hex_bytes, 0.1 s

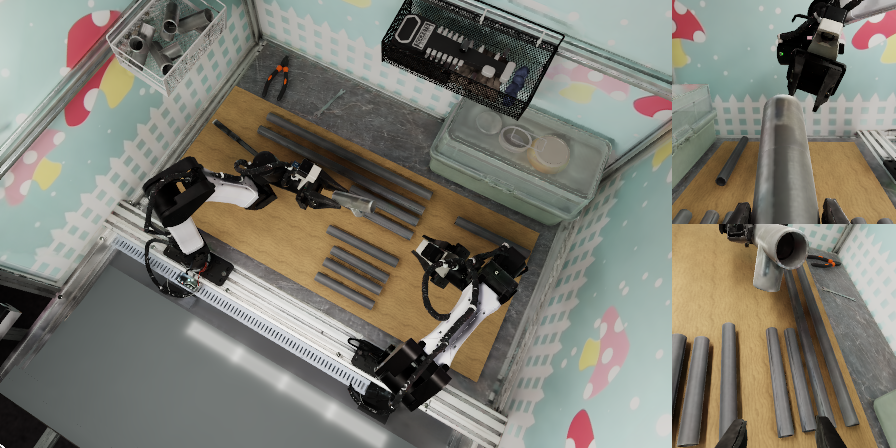R 201 970 277, -63 39 67, 58 -33 74, 39. L 9 976 400, 90 -14 -41, -41 2 -91, 33. Camera 1206, 0 95 32, 100 0 0

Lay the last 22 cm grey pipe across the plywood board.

7AB8387FB81679480195B87E7D577B8A685D7B5FFF
